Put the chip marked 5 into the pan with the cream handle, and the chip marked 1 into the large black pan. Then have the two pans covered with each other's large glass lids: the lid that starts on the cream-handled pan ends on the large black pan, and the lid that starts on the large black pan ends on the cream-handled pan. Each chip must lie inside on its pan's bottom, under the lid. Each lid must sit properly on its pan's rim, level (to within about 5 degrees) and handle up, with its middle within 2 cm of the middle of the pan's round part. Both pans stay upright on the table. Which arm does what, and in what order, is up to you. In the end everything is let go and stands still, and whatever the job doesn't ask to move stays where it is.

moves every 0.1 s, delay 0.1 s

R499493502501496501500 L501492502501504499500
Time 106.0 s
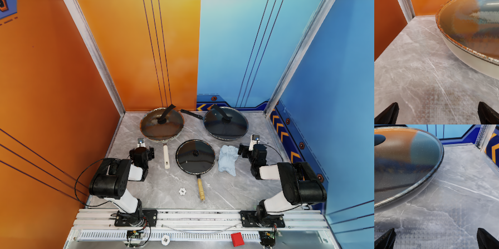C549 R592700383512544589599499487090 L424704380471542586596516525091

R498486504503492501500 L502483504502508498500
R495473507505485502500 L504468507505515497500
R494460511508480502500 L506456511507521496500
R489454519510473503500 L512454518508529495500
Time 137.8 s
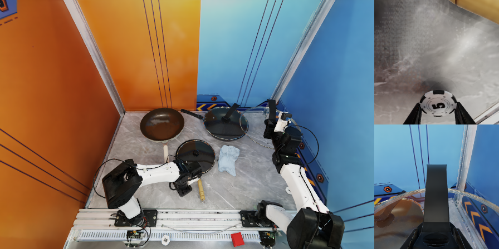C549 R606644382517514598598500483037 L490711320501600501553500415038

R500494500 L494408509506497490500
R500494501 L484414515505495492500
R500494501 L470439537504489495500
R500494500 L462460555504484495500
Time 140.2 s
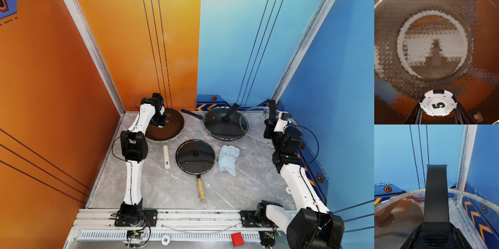C549 R606644382517514598598500483037 L452689413504597523599500485038

R500494500 L495494503
R500494500 L496495503
R500494500 L497498501
R500495500
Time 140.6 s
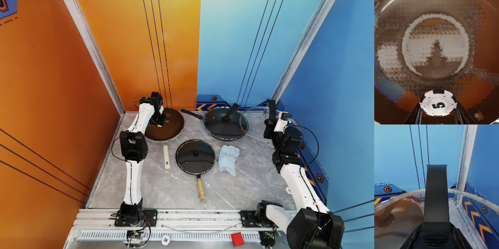C549 R606644382517514598598500483037 L451688413503597524599500487038

R500495500
R501494500
R501494500 L501515506
R500494500 L502530512
R500494501 L503554522499500500500
R500495501 L504574528
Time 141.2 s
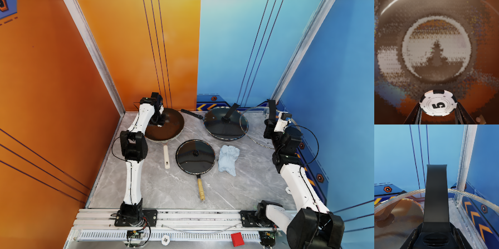C549 R606644382517514598598500483037 L451690415503597525599500487038

R500495501 L504573526498500500500
R500495501 L503562520
R500495501 L502538513
R501495501 L502521510504500499500
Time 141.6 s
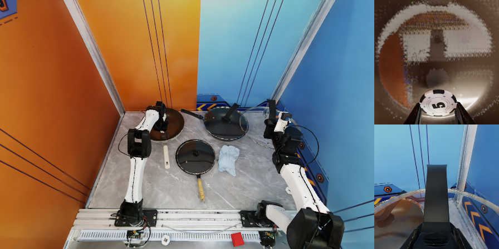C549 R606644382517514598598500483037 L452713420502598519599500487038

R500494501 L502510508504500499500
R500495501 L502505507503500499500
R500495501 L502503504502500499518
R501494500 L501503502501500500518
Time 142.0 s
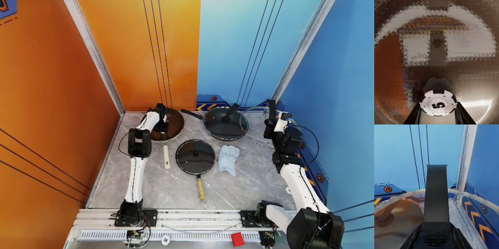C549 R606644382517514598598500483037 L452716422503598522599500487041

R501494500 L501504501501501500512
R501494501 L501504501
R500494501 L501504500
R500494501
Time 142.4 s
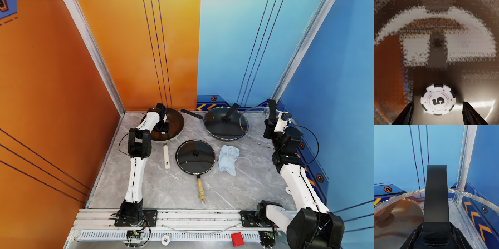C549 R606644382517514598598500483037 L452717422503597522599500487055

R486495504503498500490 L500489499501501500500
R473496508503495500490 L499478497502500499500
R449498515503491500490 L496450493505500499500
R431499521503487501490 L493423490508500499500
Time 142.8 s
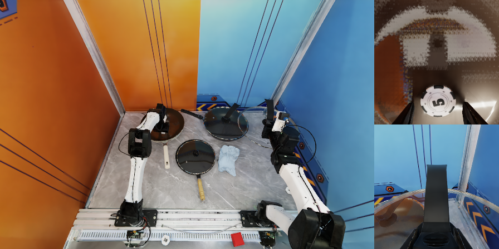C549 R601644383515514598599499485037 L452717422503597522599500487055

R423501526503487501490 L489397487513501498500
R423502528502488501490 L487385486516501497500
R427496528503490502490 L477399469520503496500
R431486529506492503490 L469421453522505496500
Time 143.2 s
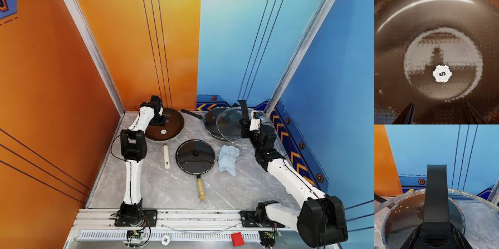C549 R572650389493518598600498507037 L448692419504594534599500488055

R431478529509492504490 L462445440524508495500
R429475529510491505490 L460447449532510494500
R427478529509490505490 L461446456538512493500
R424483529507489506490 L464445458540513494500
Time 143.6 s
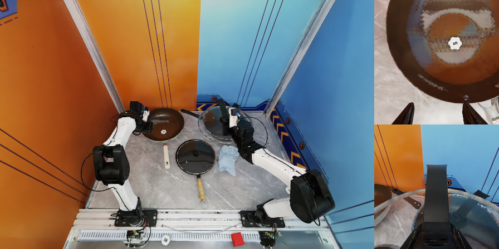C549 R547652397479518596597497522037 L433679395508587548599498488055

R423488528506489505490 L472447466538514496500
R422492527505488505490 L481451472534514497500
R422495526505487505490 L492460483527514498500
R421495526504485505490 L499468488521514499500
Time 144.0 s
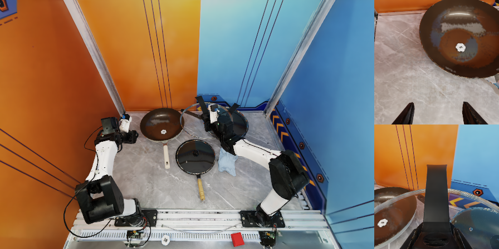C549 R522654405464517592593497536037 L419669381514569571599496485055

R419495525504484505490 L506476496515512500500
R417495524504483505490 L509480500511510501500
R415496522503483505490 L510483502509508501500
R415500520502482504490 L508484501508506501500
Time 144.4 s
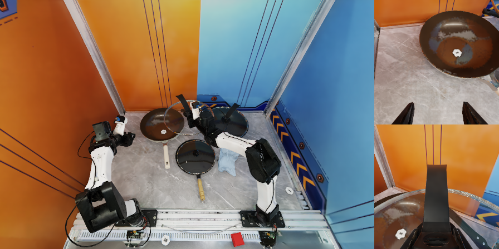C549 R496656414450514586586499550037 L417666379519562576598496479055

R415506518500482502490 L507485501507505501500
R417513517499482501490 L507485500507505501500
R430522513498486500490 L505486500506504501500
R443530510497490499490 L503491500504503501500
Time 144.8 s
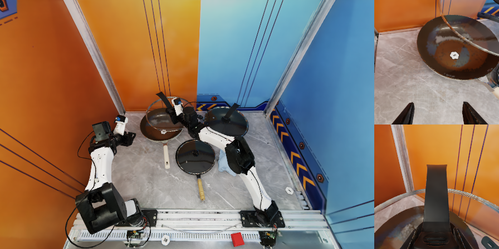C549 R469658422436509576576500565037 L419664379521559578597498475055

R462531505496495498490 L501496501
R473527505497498498490
R485516503
R490504503
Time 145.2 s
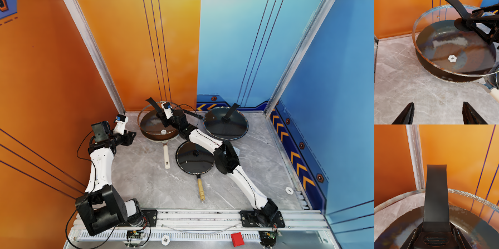C549 R455670424430513570571500571037 L420662379523557579596499473055

R497492502
R499483502502501503490
R500480501503501503490
R500480501503501503490
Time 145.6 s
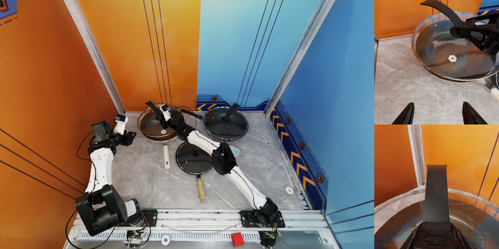C549 R453674424430515570571501571037 L420662379523557579596499473055

R500483501502501503490
R500485501502501503490
R500486501502501503490
R501491501
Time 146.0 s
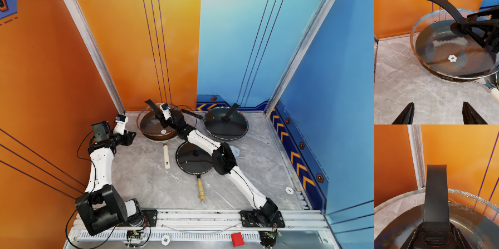C549 R453672424430514570571500571037 L420662379523557579596499473055

R501497501
hold
hold
hold
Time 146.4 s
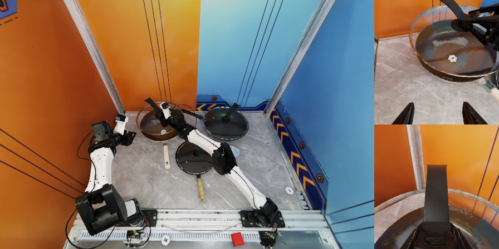C549 R453669424430512571571500570037 L420662379523557579596499473055

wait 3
R499509502
R499518503
R499530504
R499541505
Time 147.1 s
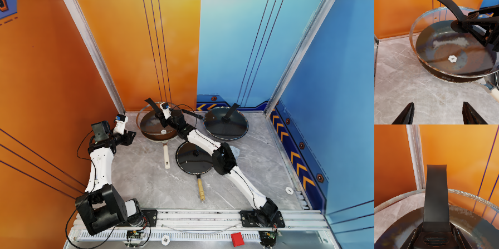C549 R453670424430512571571501570037 L420662379523557579596499473055

R502545505500502500490
R504543505500503500490
R506534506500504500490
R507522506502505502490
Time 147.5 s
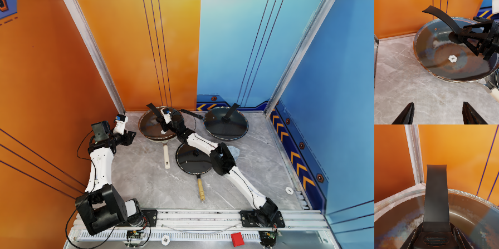C549 R453683425431515571572501569037 L419662379523557579596499473055

R506509506504504503490
R506510505503504502490
R504509504502503501490
R504508503502502501490
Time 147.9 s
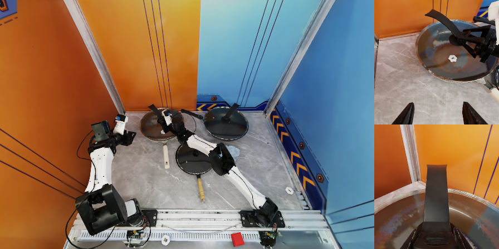C549 R454685426433513573574501567037 L419662379523557579596499473055

R503508503
R502508502
R502508502501501500530
R502507502501501500530
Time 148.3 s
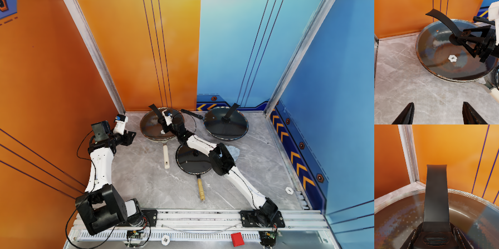C549 R455686426434512574575501566037 L419662379523557579596499473055

R502508501501501500527
R502536501492500492500
R501553501487500487500
R501558501485500485500
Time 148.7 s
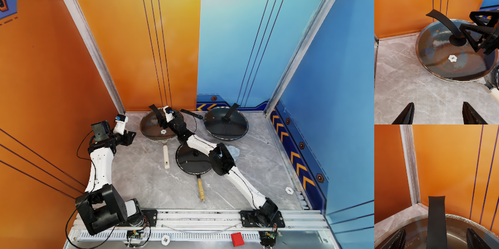C549 R455672426434492575575502566066 L419662379523557579596499473055

R501558501485500485500
R503552499486500486500
R505540496488500488500
R513522486489500489500
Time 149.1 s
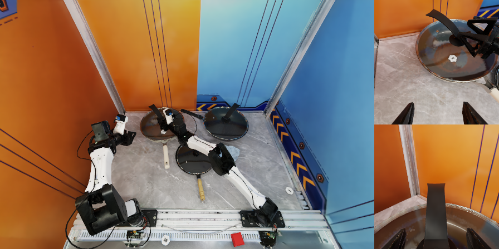C549 R455681426434501575575502566066 L419662379523557579596499473055

R520498478490500490500
R534475465489500489500
R542463456489499489500
R562466448486497486500 L512502502501501499515
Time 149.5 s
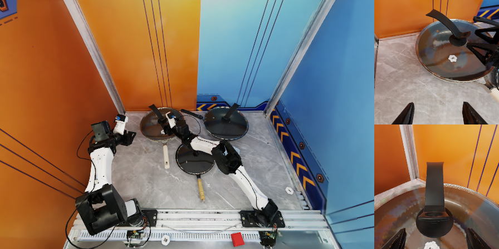C549 R461684420435514575575500566066 L419662379523557579596499473055

R577475446483494482500 L524503505503503498515
R590493447480492478500 L544506509505505497508
R595507447477490475500 L561508512506507496500
R594520442474488473500 L575507515509507495500
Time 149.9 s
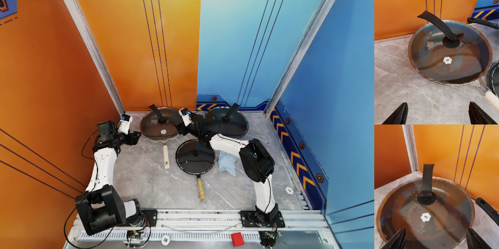C549 R489664403436528572574498567066 L428664381527556578595498469070

R592527435472486472500 L580504519512506495500
R591530429470485472500 L582503522514506494500
R593531425468485472500 L581501525514505493500
R594534421467485472500 L580503528514504492500
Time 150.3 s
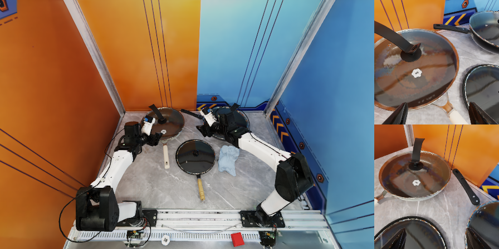C549 R520658391441549564570492571066 L457668385541549577589497455070

R595536417465485473500 L581504527514504491500
R593537414464486474492 L582503525515504491500
R592532412465487476492 L583499525515504490500
R590530409467488478495 L585492526516505490500
